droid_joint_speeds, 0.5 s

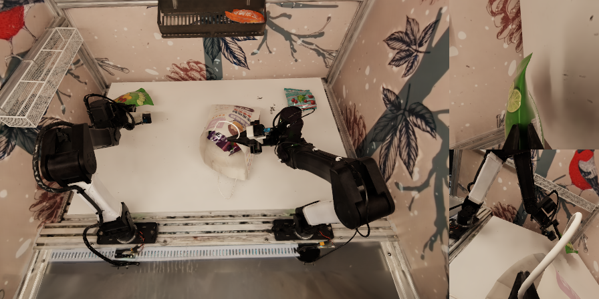R joints 18 76 31 41 -75 -28, 231 -62 240, -4 100 -1, 91 4 40, 2. L joints 12 102 48 31 23 98, 483 338 124, 90 -19 -38, -37 7 -93, 10. Camera -182 -43 855, 52 0 -85, -2 -100 -2

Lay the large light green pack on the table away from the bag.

[0.01, 0.00, -0.01, 0.00, 0.00, 0.01, 1.00, -0.01, 0.56, 0.27, 0.29, -0.08, -0.04, 0.93]
